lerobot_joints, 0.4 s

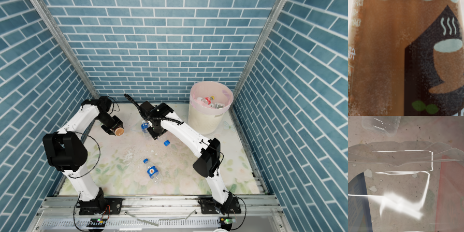R joints 48 122 130 -84 8 9, 320 18 193, 25 9 -96, 61 -78 9, 51. L joints 1 112 100 -76 12 -47, 379 280 127, 3 -21 -98, 74 -65 17, 55. Camera -55 -60 797, 64 -1 -77, -1 -100 1
{"right_j1.pos": 48.0, "right_j2.pos": 122.3, "right_j3.pos": 130.2, "right_j4.pos": -83.8, "right_j5.pos": 8.1, "right_j6.pos": 8.7, "right_grip.pos": 54, "left_j1.pos": 1.3, "left_j2.pos": 112.3, "left_j3.pos": 100.3, "left_j4.pos": -76.4, "left_j5.pos": 12.1, "left_j6.pos": -46.7, "left_grip.pos": 58}

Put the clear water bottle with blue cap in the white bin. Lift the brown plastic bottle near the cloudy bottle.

{"right_j1.pos": 44.7, "right_j2.pos": 115.1, "right_j3.pos": 129.4, "right_j4.pos": -84.5, "right_j5.pos": 11.9, "right_j6.pos": -4.7, "right_grip.pos": 33, "left_j1.pos": -1.5, "left_j2.pos": 106.8, "left_j3.pos": 100.4, "left_j4.pos": -77.2, "left_j5.pos": 19.8, "left_j6.pos": -42.6, "left_grip.pos": 37}
